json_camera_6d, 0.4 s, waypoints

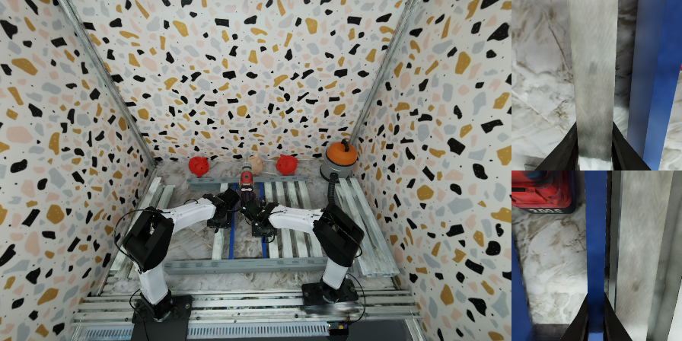R 33 268 893, -1 45 89, 100 -2 2, 16. L -161 242 921, -13 46 88, 99 7 11, 36. Camera 891, -1 -67 -74
{"right": {"position": [0.033, 0.268, 0.893], "rotation": [-0.026, -0.894, 0.448, 1.000, -0.017, 0.023], "gripper": 0.016}, "left": {"position": [-0.161, 0.242, 0.921], "rotation": [0.014, -0.886, 0.463, 0.992, 0.071, 0.106], "gripper": 0.036}}

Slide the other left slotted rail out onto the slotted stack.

{"right": {"position": [0.034, 0.272, 0.895], "rotation": [-0.036, -0.889, 0.456, 0.999, -0.029, 0.022], "gripper": 0.000}, "left": {"position": [-0.321, 0.241, 0.918], "rotation": [0.019, -0.892, 0.452, 0.989, 0.084, 0.125], "gripper": 0.000}}
